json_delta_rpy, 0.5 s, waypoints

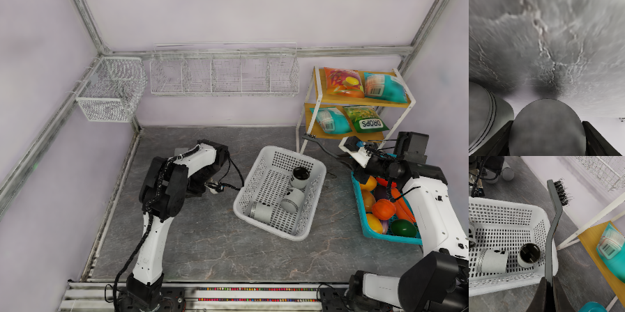R 349 -279 262, 65 57 -50, 75 -55 35, 8. L 376 238 48, 1 59 -81, -100 0 -2, 65. Camera -120 39 852, 63 2 -78, 1 -100 -2

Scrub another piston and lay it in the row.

{"right": {"position": {"x": -0.1, "y": 1.5, "z": 0.1}, "rotation": {"roll": 0.9, "pitch": 0.5, "yaw": -0.1}, "grip": 0.00}, "left": {"position": {"x": -3.5, "y": 9.4, "z": 0.3}, "rotation": {"roll": 2.5, "pitch": 1.4, "yaw": 0.1}, "grip": 0.54}}
